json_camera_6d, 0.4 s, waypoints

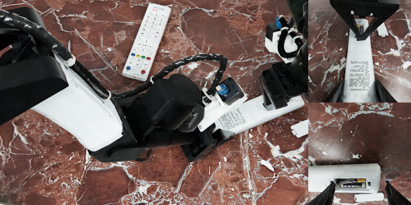R 246 -8 773, -4 47 88, 95 -27 18, 80. L 120 40 763, 75 -1 66, 40 80 -44, 49. Camera 700, 0 -49 -87
{"right": {"position": [0.246, -0.008, 0.773], "rotation": [-0.321, -0.844, 0.430, 0.946, -0.265, 0.185], "gripper": 0.080}, "left": {"position": [0.120, 0.040, 0.763], "rotation": [0.526, -0.597, -0.606, 0.405, 0.802, -0.439], "gripper": 0.049}}

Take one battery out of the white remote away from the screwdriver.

{"right": {"position": [0.244, 0.003, 0.772], "rotation": [-0.320, -0.832, 0.453, 0.946, -0.261, 0.190], "gripper": 0.080}, "left": {"position": [0.120, 0.039, 0.762], "rotation": [0.519, -0.607, -0.602, 0.417, 0.794, -0.441], "gripper": 0.006}}
